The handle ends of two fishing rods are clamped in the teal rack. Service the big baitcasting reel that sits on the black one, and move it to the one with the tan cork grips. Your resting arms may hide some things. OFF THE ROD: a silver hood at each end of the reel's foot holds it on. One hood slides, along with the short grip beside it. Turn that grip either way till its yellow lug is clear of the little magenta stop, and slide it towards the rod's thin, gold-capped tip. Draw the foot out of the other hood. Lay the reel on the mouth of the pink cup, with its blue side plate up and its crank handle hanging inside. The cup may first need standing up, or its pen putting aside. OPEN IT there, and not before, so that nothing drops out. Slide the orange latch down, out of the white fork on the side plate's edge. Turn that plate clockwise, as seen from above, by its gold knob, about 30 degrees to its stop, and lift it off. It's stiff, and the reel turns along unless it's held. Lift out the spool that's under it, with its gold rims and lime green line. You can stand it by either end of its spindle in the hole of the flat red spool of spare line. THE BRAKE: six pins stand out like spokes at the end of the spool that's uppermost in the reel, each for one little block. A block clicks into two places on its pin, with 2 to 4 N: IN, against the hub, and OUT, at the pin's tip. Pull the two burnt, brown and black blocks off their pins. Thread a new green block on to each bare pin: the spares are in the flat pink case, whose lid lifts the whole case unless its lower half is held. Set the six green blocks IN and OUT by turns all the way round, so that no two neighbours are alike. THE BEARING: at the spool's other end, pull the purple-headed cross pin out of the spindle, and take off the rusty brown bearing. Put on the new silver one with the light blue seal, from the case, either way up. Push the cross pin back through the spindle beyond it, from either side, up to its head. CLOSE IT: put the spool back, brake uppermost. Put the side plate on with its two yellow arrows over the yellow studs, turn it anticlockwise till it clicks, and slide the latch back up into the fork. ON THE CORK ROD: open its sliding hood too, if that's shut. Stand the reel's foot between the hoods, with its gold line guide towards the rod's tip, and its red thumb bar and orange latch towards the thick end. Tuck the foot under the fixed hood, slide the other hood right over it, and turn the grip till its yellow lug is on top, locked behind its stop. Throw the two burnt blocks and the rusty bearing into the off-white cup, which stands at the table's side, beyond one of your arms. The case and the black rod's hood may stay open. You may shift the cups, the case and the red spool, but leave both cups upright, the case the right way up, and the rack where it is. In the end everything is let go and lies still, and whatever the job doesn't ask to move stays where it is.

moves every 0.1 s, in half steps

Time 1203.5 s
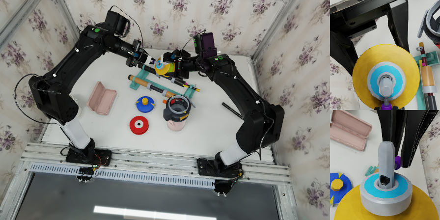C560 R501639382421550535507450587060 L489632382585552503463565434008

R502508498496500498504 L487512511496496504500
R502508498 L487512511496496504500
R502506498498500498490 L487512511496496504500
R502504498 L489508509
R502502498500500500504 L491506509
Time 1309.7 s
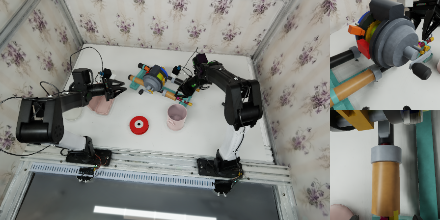C560 R518688382441580507545526585047 L453671380589525538539499408028

R483550494
R482548496
R486534497
R490522499
R494512501
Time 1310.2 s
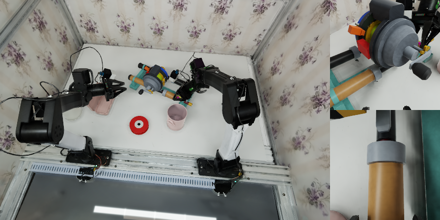C560 R516694381440580507545527585047 L453671380589525538539499408028

R496512498
R498512496
R500508496
R502506498
R502504500
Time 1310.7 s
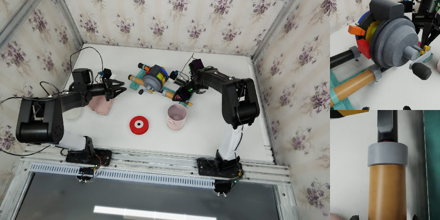C560 R515695381440580507545527585047 L453671380589525538539499408028

R502502500
hold
hold
hold
R500504500
R500506500
